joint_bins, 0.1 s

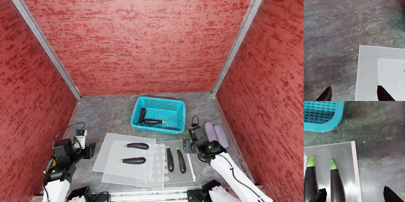R joints 20 58 44 -50 9 20, 234 -250 132, 47 -2 -88, -4 -100 0, 69. L joints 12 41 32 -33 13 10, 251 317 155, 75 -6 -66, -8 -100 0, 56. Camera -62 -28 881, 64 -1 -77, -4 -100 -1

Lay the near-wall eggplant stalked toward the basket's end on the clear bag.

127 128 129 127 127 127 203 128 128 128 128 128 128 156
